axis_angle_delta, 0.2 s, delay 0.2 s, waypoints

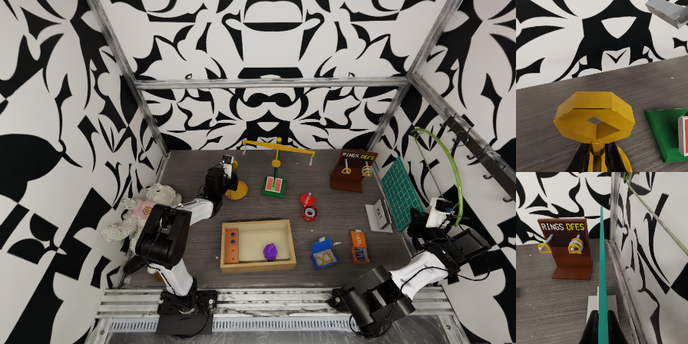R 230 -480 238, 95 -11 -28, -12 -99 -1, 5. L 476 164 157, 89 -30 -34, -31 -95 0, 12. Camera -123 63 903, 62 -1 -78, -1 -100 0

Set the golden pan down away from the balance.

right position: 0.0 -0.1 -2.4; rotation: 0.92 0.38 -0.02 1.4; gripper: 0.0
left rotation: 0.36 0.01 0.93 0.1; gripper: 0.2
